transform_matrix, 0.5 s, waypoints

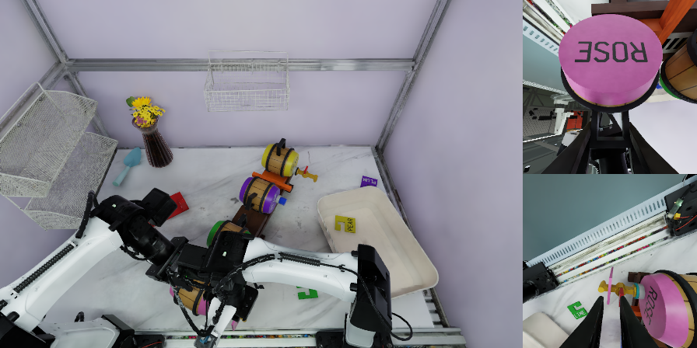R 47 13 170, -20 7 -98, 43 90 -2, 19. L 117 105 209, -33 -61 -73, 88 -47 -1, 44. Camera -126 -55 884, 64 -1 -77, -2 -100 0
right matrix: -0.880 0.430 -0.202 0.047 0.425 0.903 0.071 0.013 0.213 -0.023 -0.977 0.170; gripper: 0.019
left matrix: 0.335 0.884 -0.326 0.117 0.644 -0.468 -0.606 0.105 -0.688 -0.007 -0.726 0.209; gripper: 0.044

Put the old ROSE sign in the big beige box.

right matrix: -0.874 0.482 -0.062 0.046 0.481 0.876 0.028 0.009 0.068 -0.005 -0.998 0.154; gripper: 0.020
left matrix: 0.335 0.884 -0.327 0.117 0.643 -0.468 -0.606 0.104 -0.689 -0.008 -0.725 0.209; gripper: 0.000
